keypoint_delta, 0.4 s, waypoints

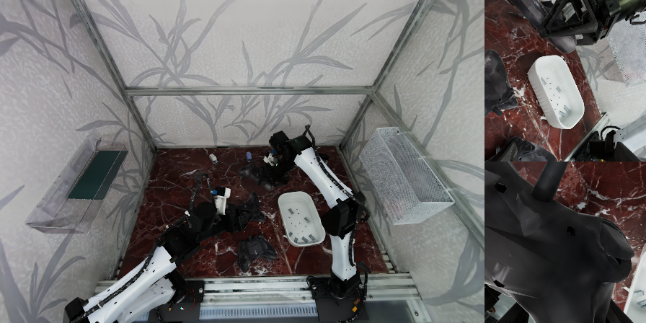R 103 702 433, -41 91 -8, 90 42 11, 58. L 8 664 288, 77 40 50, 60 -73 -33, 80. Camera 912, 0 79 62, 100 0 0

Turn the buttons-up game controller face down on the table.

R495574559614549559543487563 L554515459461613499399569451
